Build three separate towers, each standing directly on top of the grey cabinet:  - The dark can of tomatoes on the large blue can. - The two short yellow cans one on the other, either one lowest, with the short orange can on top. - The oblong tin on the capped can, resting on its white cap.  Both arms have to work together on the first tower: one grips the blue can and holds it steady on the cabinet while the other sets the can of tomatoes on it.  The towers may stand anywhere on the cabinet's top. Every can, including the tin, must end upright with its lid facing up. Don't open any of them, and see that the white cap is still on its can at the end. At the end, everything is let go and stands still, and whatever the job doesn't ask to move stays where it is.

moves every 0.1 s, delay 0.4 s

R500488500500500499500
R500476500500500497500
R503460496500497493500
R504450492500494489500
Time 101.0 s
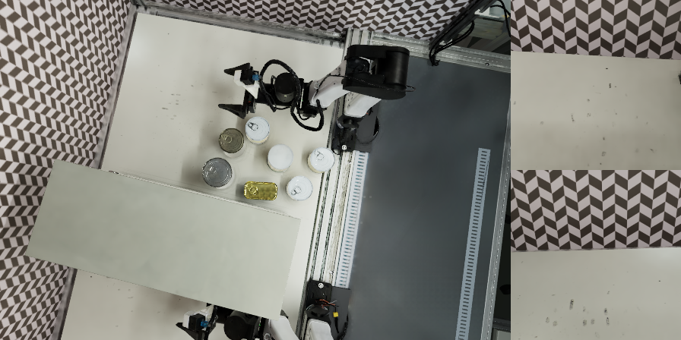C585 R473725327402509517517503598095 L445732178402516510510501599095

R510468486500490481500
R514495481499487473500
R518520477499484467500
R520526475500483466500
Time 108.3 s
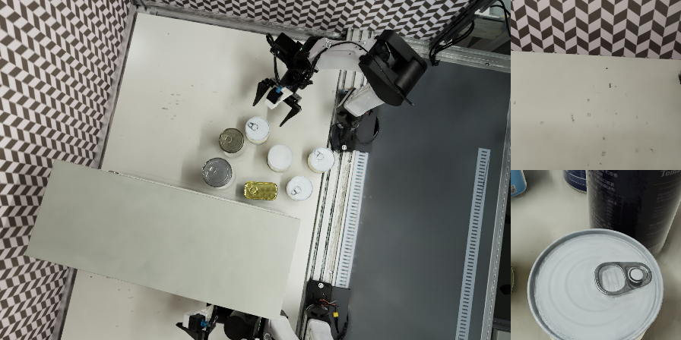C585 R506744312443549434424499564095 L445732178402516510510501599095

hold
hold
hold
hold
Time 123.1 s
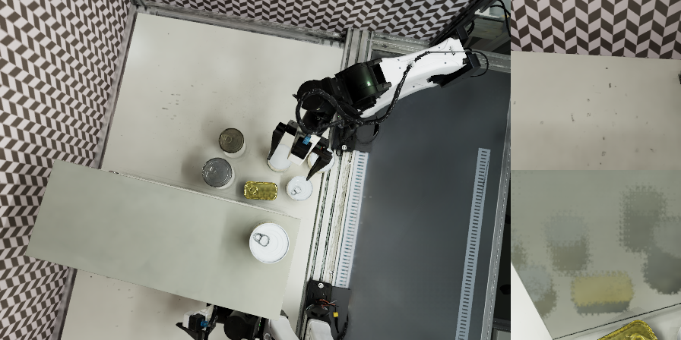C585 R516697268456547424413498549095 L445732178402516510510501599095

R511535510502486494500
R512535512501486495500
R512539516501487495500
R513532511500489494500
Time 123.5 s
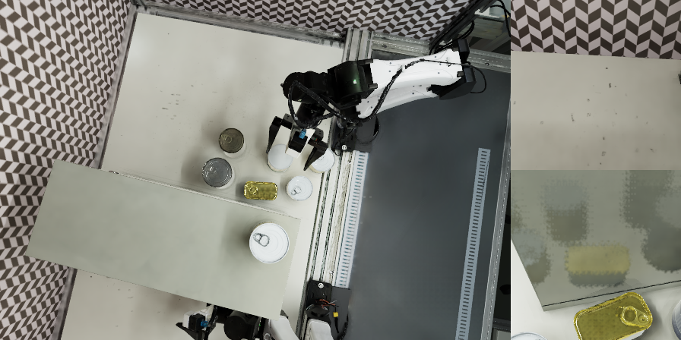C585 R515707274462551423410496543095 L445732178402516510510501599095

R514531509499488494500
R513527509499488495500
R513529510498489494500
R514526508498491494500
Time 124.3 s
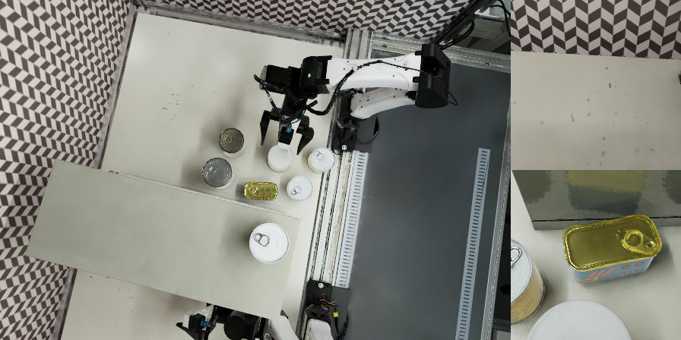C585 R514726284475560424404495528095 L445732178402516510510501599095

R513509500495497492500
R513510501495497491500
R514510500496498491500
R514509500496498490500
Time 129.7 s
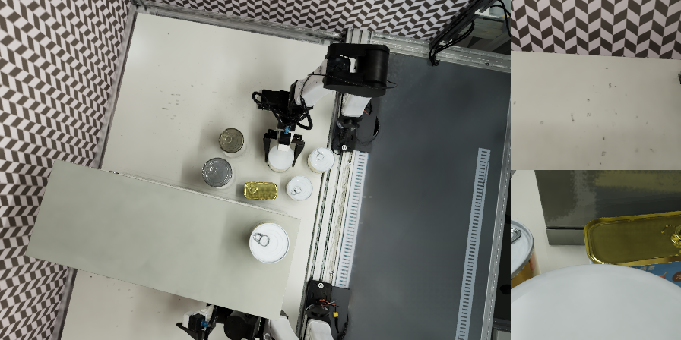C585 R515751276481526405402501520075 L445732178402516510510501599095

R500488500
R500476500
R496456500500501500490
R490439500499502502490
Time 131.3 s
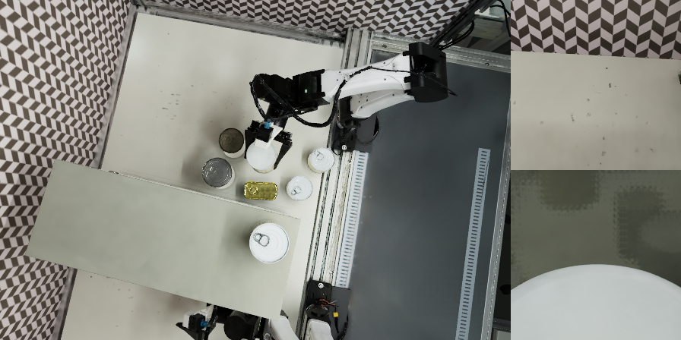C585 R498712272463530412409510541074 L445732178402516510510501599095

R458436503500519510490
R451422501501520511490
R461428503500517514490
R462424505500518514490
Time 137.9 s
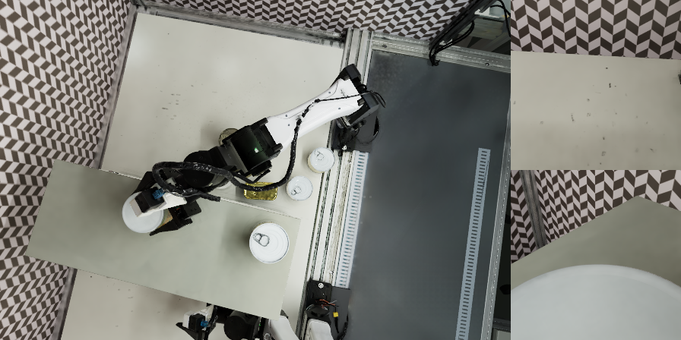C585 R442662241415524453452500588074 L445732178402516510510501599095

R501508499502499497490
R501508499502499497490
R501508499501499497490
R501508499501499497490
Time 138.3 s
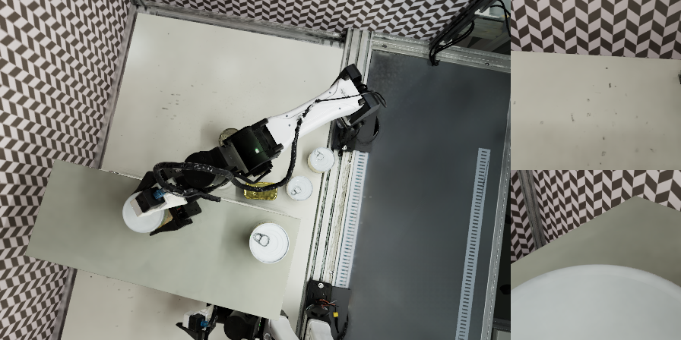C585 R442662241415524454452500588074 L445732178402516510510501599095

R501507499
R500507499
R500507499
R500507499
R500506499
R499506499
R499506499
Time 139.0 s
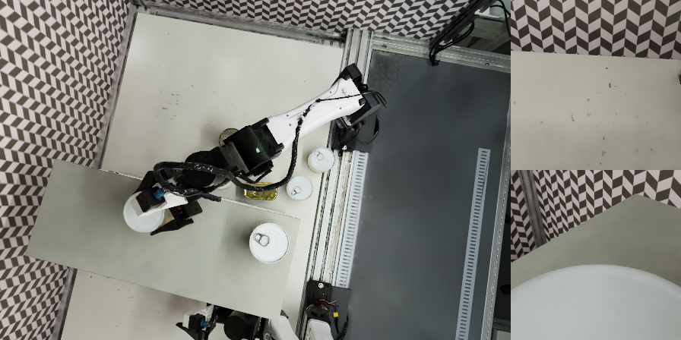C585 R442663241415524454452500588074 L445732178402516510510501599095

R499506499
R499506499
R498506499
R499505499
R498506500
R499505499
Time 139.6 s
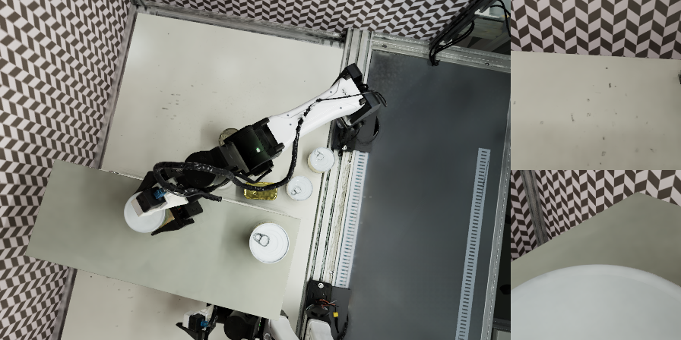C585 R443663241415525453452500588074 L445732178402516510510501599095

R499505499
R499505499
R499505499
R499505500
R499505500
R499505500501500499522
R499505500501500499522
R499504500501500500520
R496494500499502504500
R495485501497502506500
R495481501497503507500
R507480507497502507500
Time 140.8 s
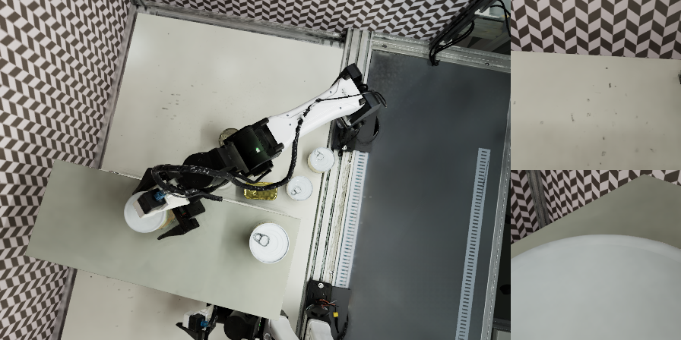C585 R444667240417531453450500587094 L445732178402516510510501599095

R518481513497502506500
R532483520497501505500
R543472526497501506500
R547466528497501507500
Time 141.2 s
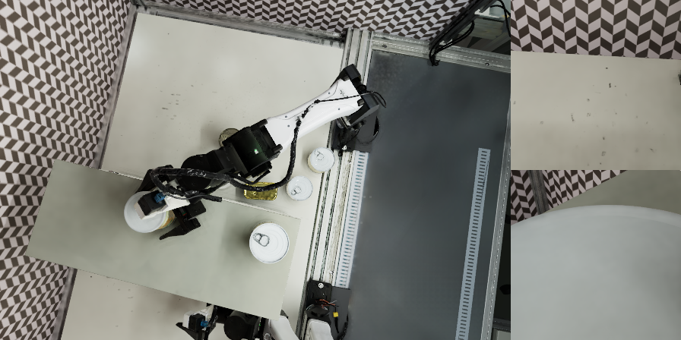C585 R443668240417531453450500587095 L445732178402516510510501599095

R546467528497500505500
R544474528499499502500
R543482529501498499500
R532490523501499498500
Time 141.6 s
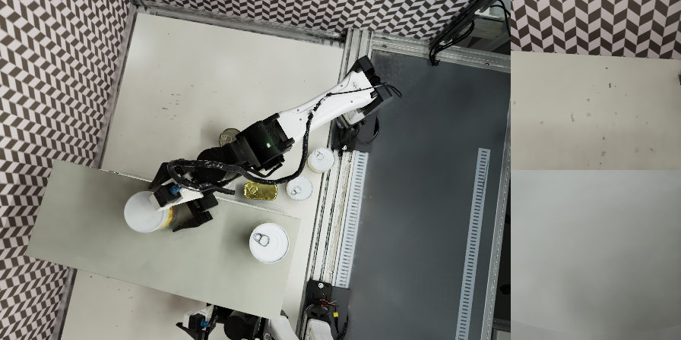C585 R453669246418532453450500587095 L445732178402516510510501599095

R534498524503497494500
R536503525505496492500
R542507529506495489500
R536504523505495492500
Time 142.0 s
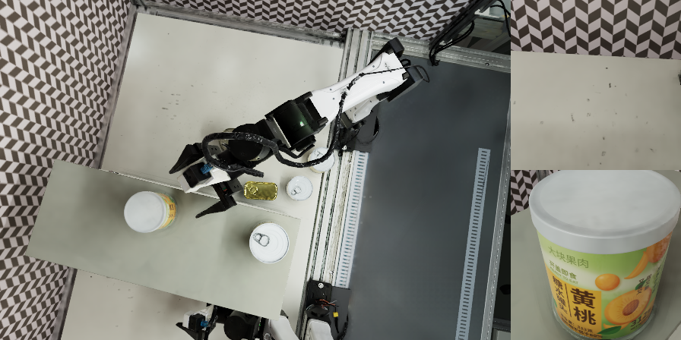C585 R465662253417529452450500586095 L445732178402516510510501599095

R538510520505495491500
R539520518507494489500
R542528519508493487500
R534521516506495490500
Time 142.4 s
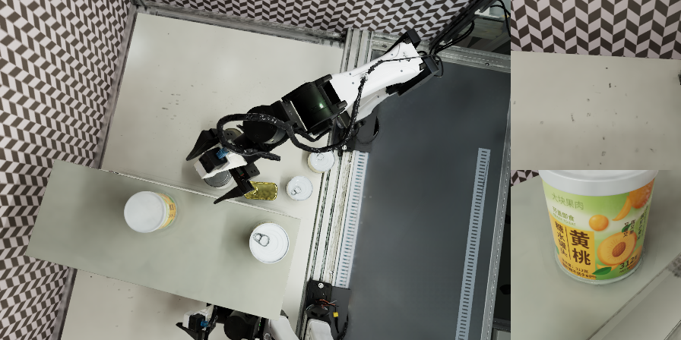C585 R474663260421537451447499585095 L445732178402516510510501599095

R535522514506495491500
R536526512506494490500
R540532513508494489500
R532523511506495491500
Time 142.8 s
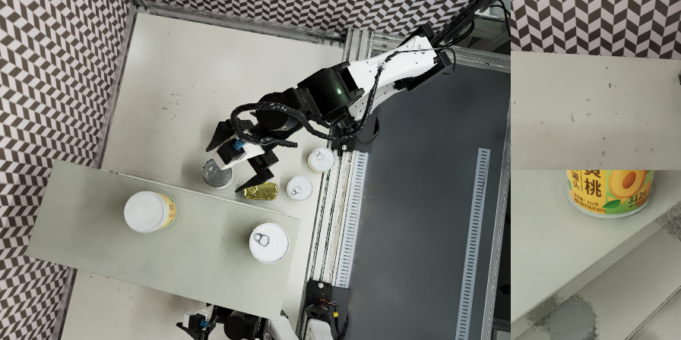C585 R483668264428548450443499582095 L445732178402516510510501599095

R532524511506495491500
R534527510506495491500
R539534511508494489500
R532525510506496491500
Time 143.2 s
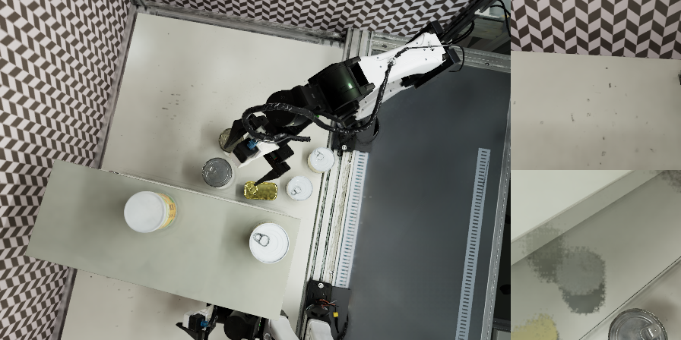C585 R492676267435558451439499579095 L445732178402516510510501599095

R532524509506495492500
R534528508507495491500
R540535509508494489500
R533526508506495491500
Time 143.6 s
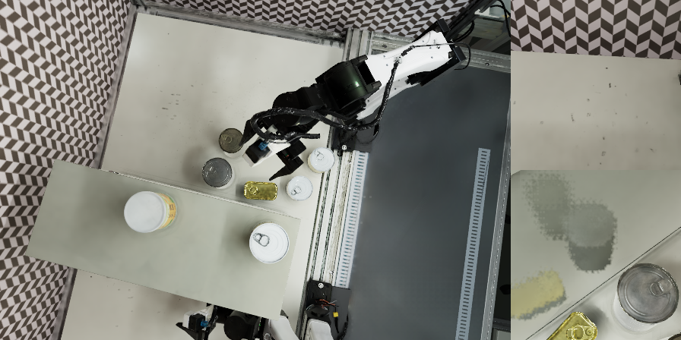C585 R499684270441565452437499577095 L445732178402516510510501599095

R532527510507496492500
R533529510508496491500
R538535512510495490500
R530527511508497492500
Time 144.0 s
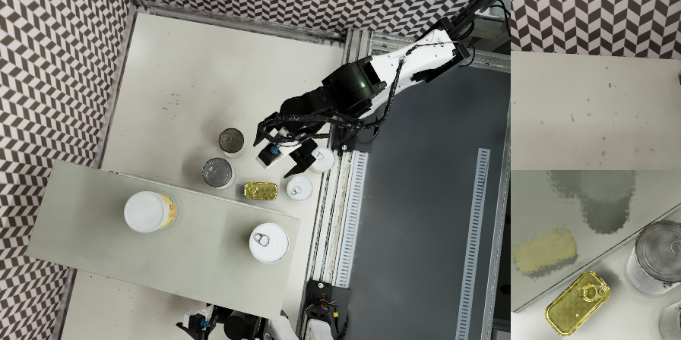C585 R507692272449572454433499574095 L445732178402516510510501599095

R530527513509497492500
R532530513509497491500
R537536514511496490500
R531528513509497491500
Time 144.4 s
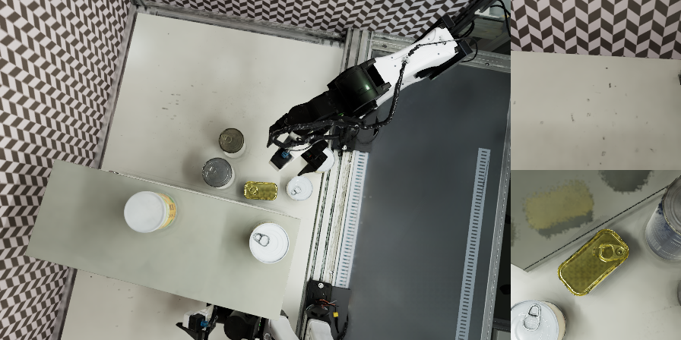C585 R517701273457580457429500570095 L445732178402516510510501599095

R530528514509497492500
R531529515510498491500
R537536516512497490500
R530528514510499491500
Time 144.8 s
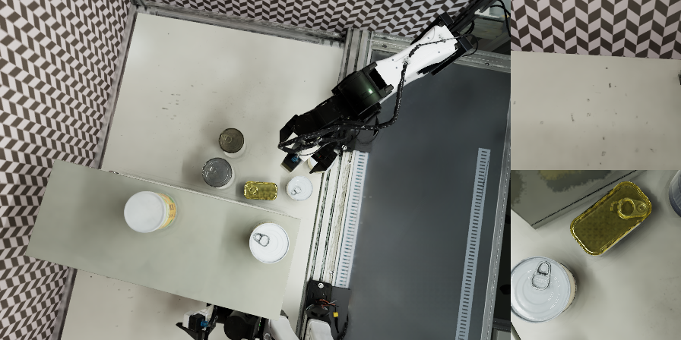C585 R525710275465586462425499566095 L445732178402516510510501599095

R528527515510500492500
R527526516509500492500
R529528516510500492500
R526525516509501492500
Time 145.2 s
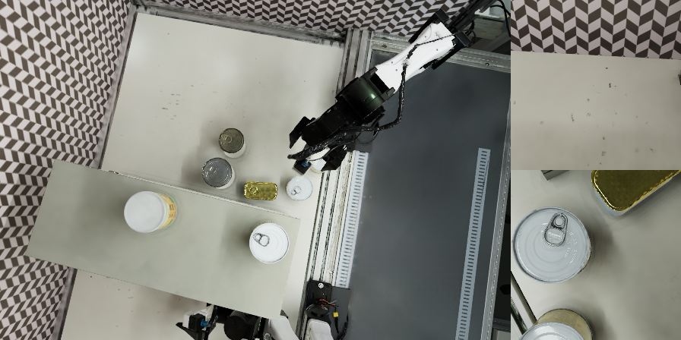C585 R533718277473590467421499561095 L445732178402516510510501599095

R520518514507501494500
R517515514507502494500
R516514513506502495500
R516514513507501495500
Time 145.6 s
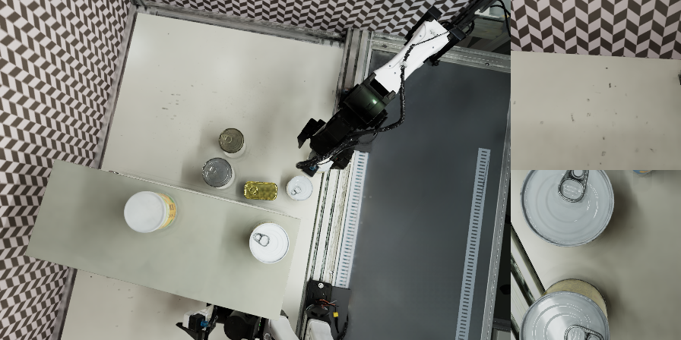C585 R540725279479594472419498558095 L445732178402516510510501599095

R515513513506502495500
R514511513506502495500
R513511513506502495500
R514511513506501495500
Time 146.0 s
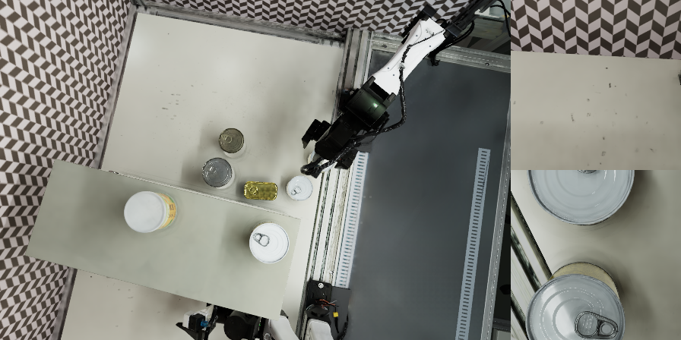C585 R543729280481595475418499557095 L445732178402516510510501599095

R513511513506501496500
R511508512505502496500
R509506512505502497500
R507505511504502497500
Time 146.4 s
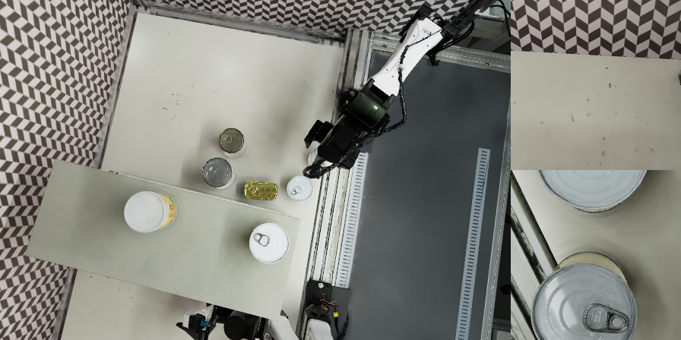C585 R545731280483596477418499557095 L445732178402516510510501599095

R507505511504502497500
R507505511504502497500
R507505511504502497500
R506504510504502498500
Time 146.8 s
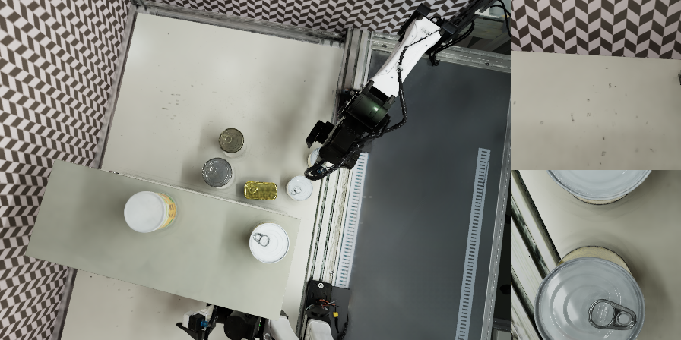C585 R546732280484596478417499556095 L445732178402516510510501599095

R504502507503501498500
R502501504
R501500502
hold
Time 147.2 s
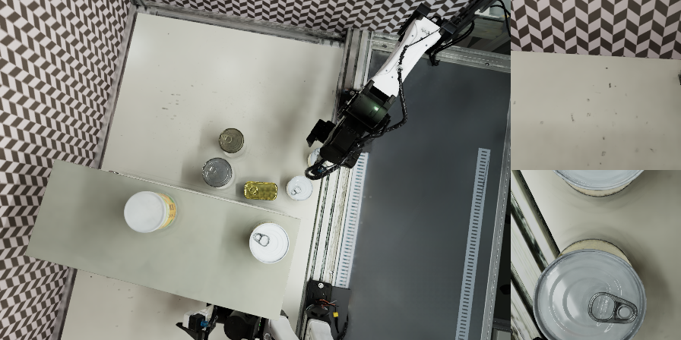C585 R547732282485597479418500557095 L445732178402516510510501599095

hold
hold
hold
R500511495497500502500
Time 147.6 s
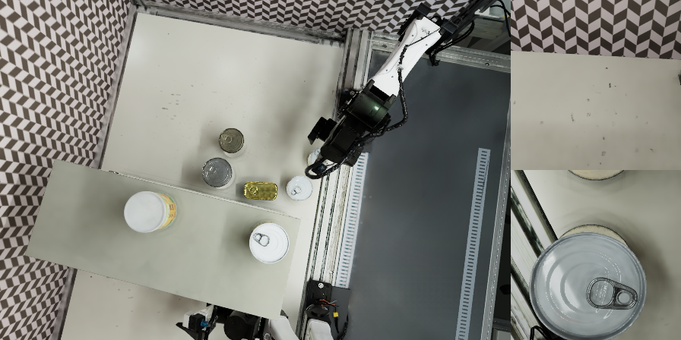C585 R548733283486597482418499558095 L445732178402516510510501599095

R501523491495500504500
R500534489493500506500
R496532487491501507500
R491525485490502507500
R490512485491502506500
R491509485492501505500
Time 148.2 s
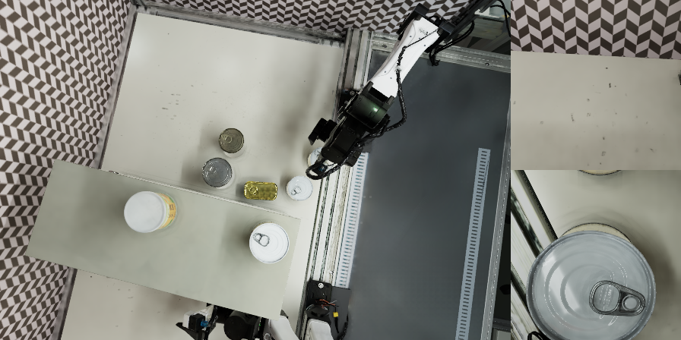C585 R550740284486597481417499556095 L445732178402516510510501599095

R492508487493501505500
R493510489493501505500
R494509491494500504500
R494504491495500504500
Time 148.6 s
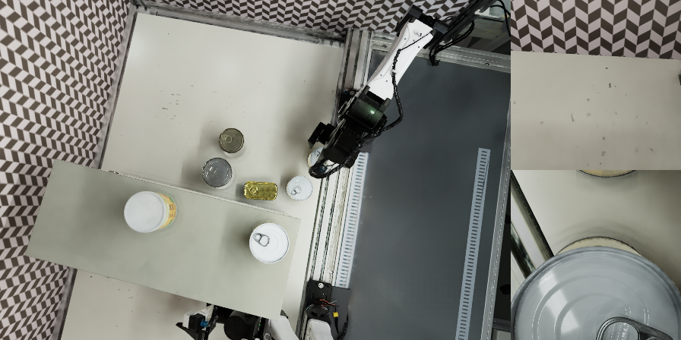C585 R549747282482595476418499557095 L445732178402516510510501599095

R494503491495500504500
R494504491495500504500
R495507492495500503500
R495507492495500503500
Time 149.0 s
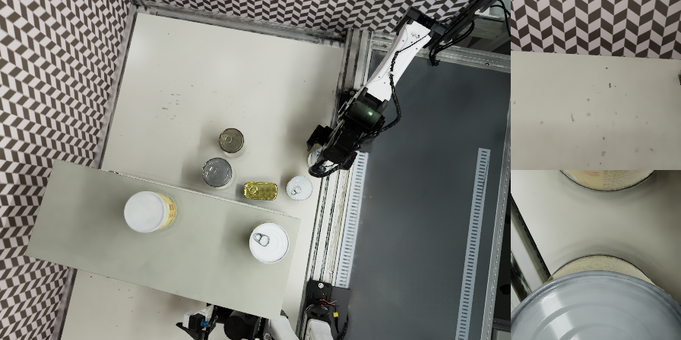C585 R548751281479594472418499558095 L445732178402516510510501599095

R495503492496500503500
R496500492496500503500
R496497493496500503500
R497498494497500502500
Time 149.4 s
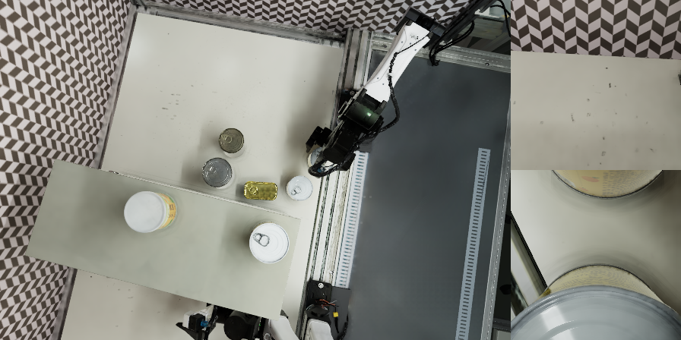C585 R548754280478593470418499558095 L445732178402516510510501599095

R497499495
R497499495
R497499496
R498500498
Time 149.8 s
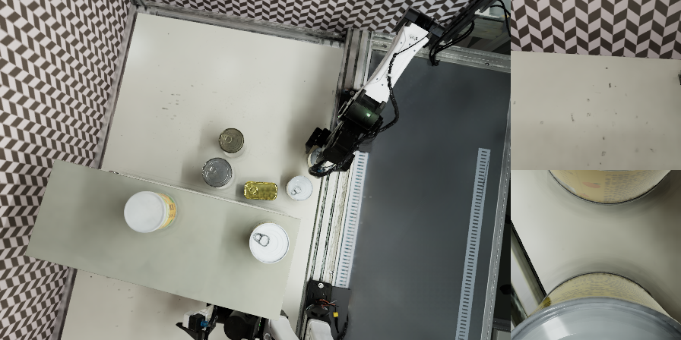C585 R548754279477592469418499558095 L445732178402516510510501599095

R499500499
hold
hold
hold
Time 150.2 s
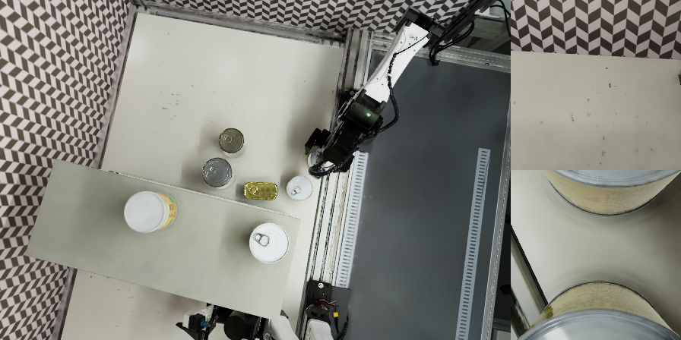C585 R547753278476591467418499558095 L445732178402516510510501599095

hold
hold
R500500500500500500460
R500500500500500500460
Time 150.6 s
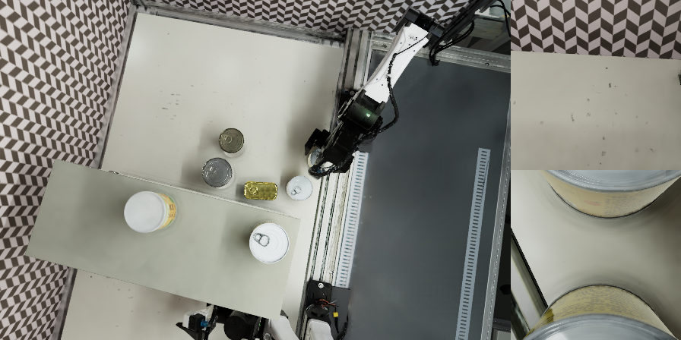C585 R547753278476591467418499558095 L445732178402516510510501599095

R500500500500500500460
R500500500500500500460
R501500500500500500460
R501500500500500500460
R500490500
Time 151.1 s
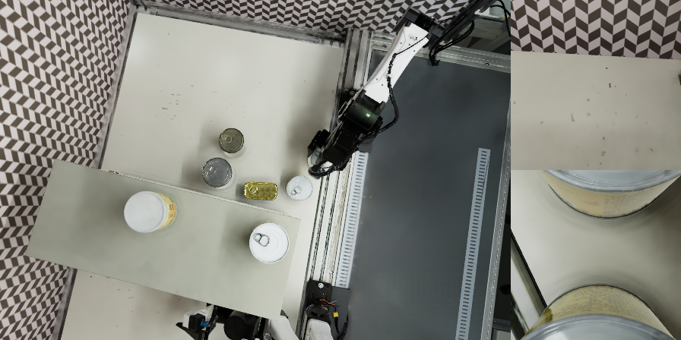C585 R547753278476591467418499558074 L445732178402516510510501599095

R500480500
R498469502500502500490
R493458502499503501490
R492464499497503502490
R494477499498502502490
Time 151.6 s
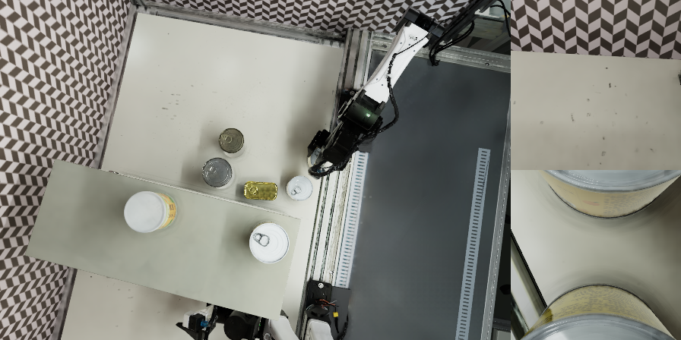C585 R547753279476592468418499558074 L445732178402516510510501599095

R498489499
R499492499
R497490496497499502490
R496489495497499502490
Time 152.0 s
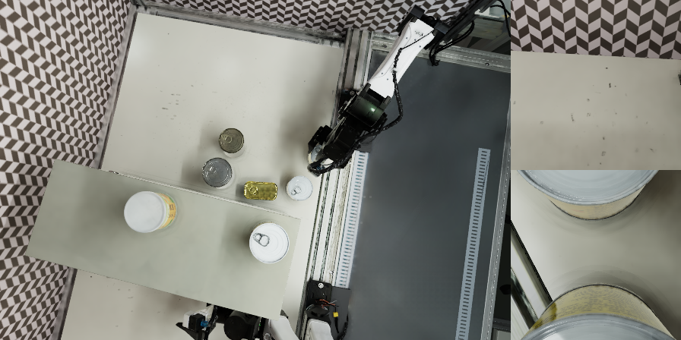C585 R546745280475592469421499561074 L445732178402516510510501599095

R496489494497499502490
R497491495497499502490
R498495497
R499498499
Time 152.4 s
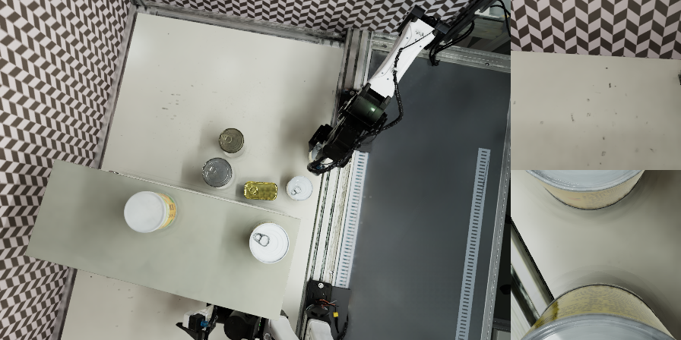C585 R546745281476593471420499561074 L445732178402516510510501599095

hold
hold
R500499498
R500499498
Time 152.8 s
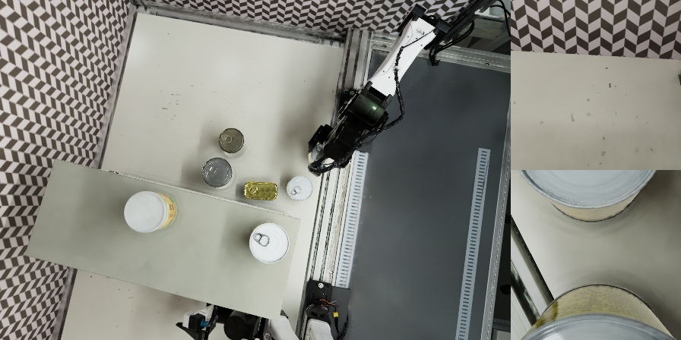C585 R545743280475592469420498560074 L445732178402516510510501599095

hold
hold
hold
R487499508499507501490
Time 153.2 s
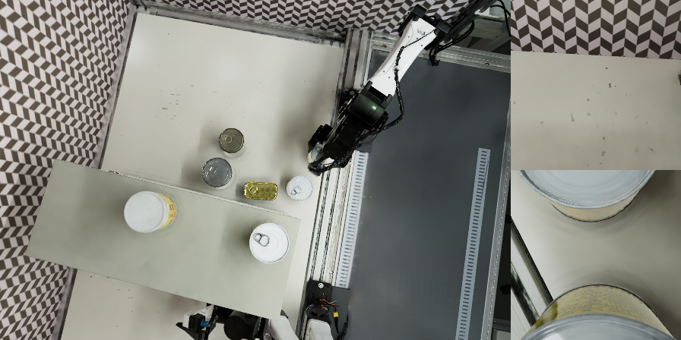C585 R545743280475592469420499560074 L445732178402516510510501599095

R475498517499513501490
R477498516500511501490
R476499517500510501490
R476500516500509500490
R475501517500510499490
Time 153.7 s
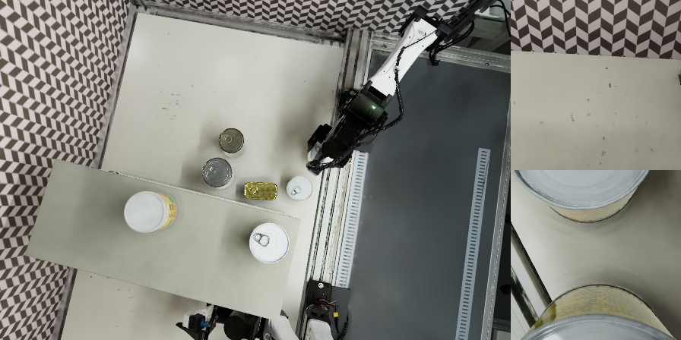C585 R543743281474592469423499564074 L445732178402516510510501599095

R472501518500510500490
R470501518499510501490
R473501516499510501490
R471501517499511501490
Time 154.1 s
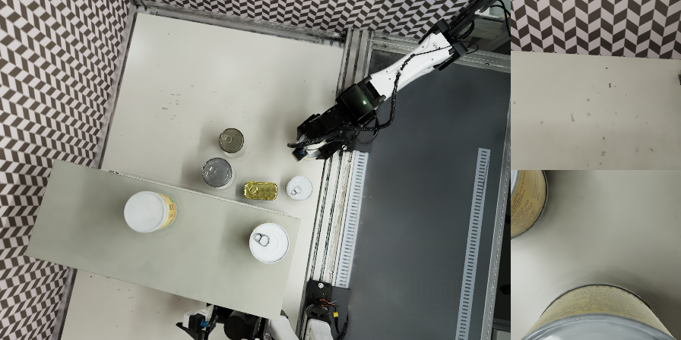C585 R533743290467592477439498579074 L445732178402516510510501599095

R469501517499512501490
R471501516499511501490
R469501518499513502490
R467502520499514502490
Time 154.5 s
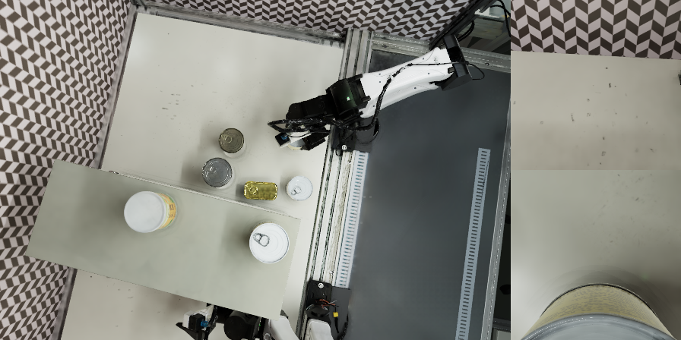C585 R526743296466592482450498586074 L445732178402516510510501599095

R471503518499513501490
R468503521499515501490
R467503522499517502490
R470503521500516502490
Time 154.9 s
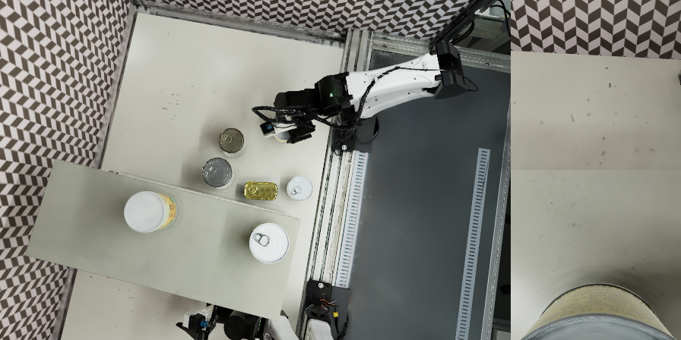C585 R515744303464592487464499593074 L445732178402516510510501599095

R468504524500518502490
R467504525500519501490
R470504524500518501490
R471505523501517501490
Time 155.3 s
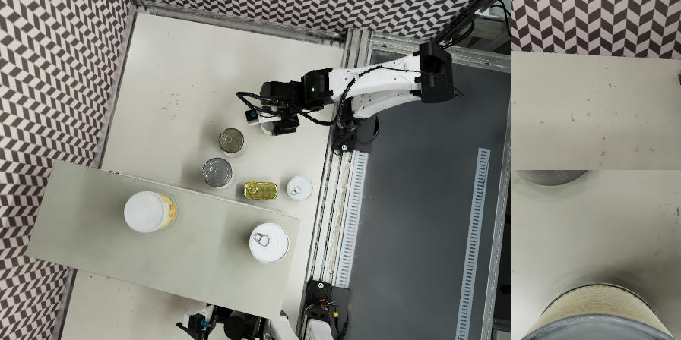C585 R506745310462592492479499598074 L445732178402516510510501599095

R475505521501516501490
R478505520501515500490
R481506518501514500490
R485506515501512500490
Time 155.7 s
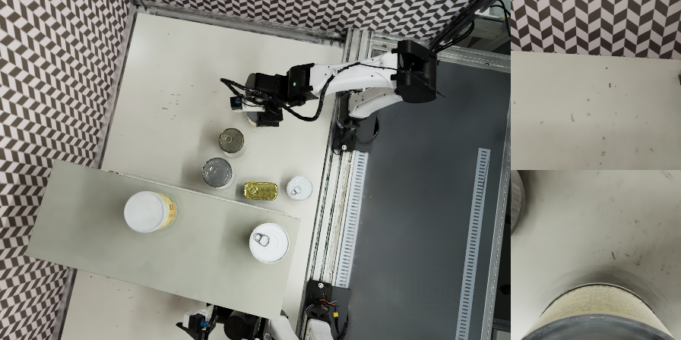C585 R496747316461592498495500600074 L445732178402516510510501599095

R489507513501510500490
R493506510501508500490
R497507507501505500490
R499508505501504500490
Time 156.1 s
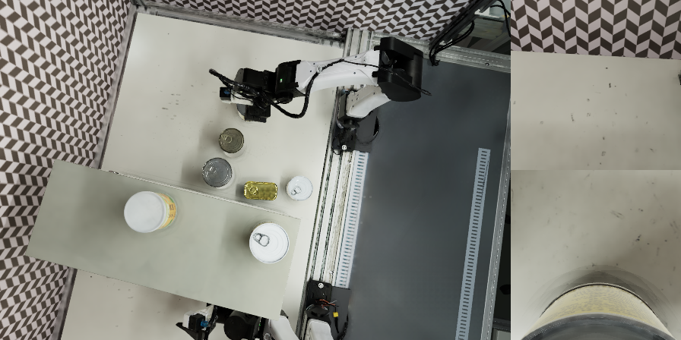C585 R490748320461592503506499600074 L445732178402516510510501599095

R500511504501503500490
R502512503501503499490
R504515503500503498490
R506517502500503497490
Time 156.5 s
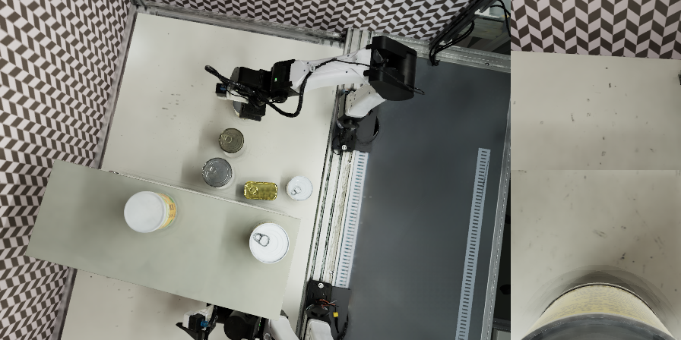C585 R487749322460591505511500599074 L445732178402516510510501599095

R508517502500503497490
R509516502501502496490
R510514502501502496490
R509513502501502496490
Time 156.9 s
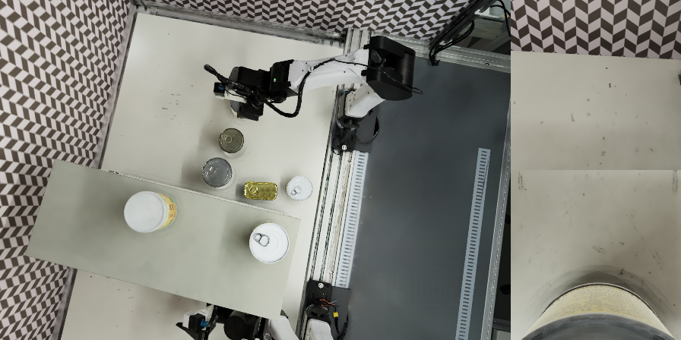C585 R485749323458591505511500599074 L445732178402516510510501599095

R510513501500502496490
R510513501500502496490
R509511501500502497490
R506507501
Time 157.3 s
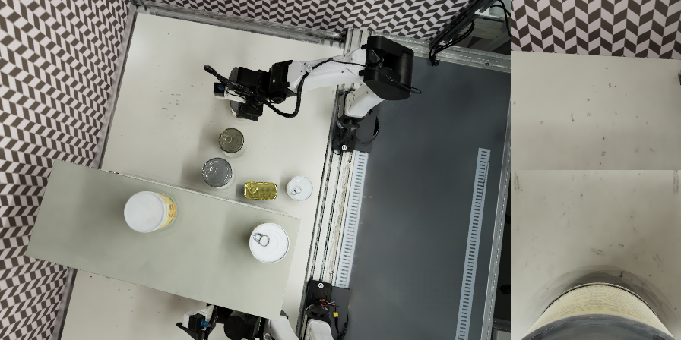C585 R485750323458591505512500599074 L445732178402516510510501599095

R502503501
hold
hold
hold
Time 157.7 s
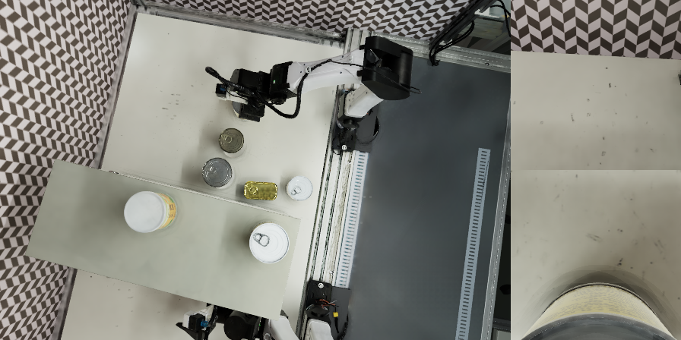C585 R487753323460592505513500599074 L445732178402516510510501599095

hold
hold
R501501500500500499522
R501500500500500499522
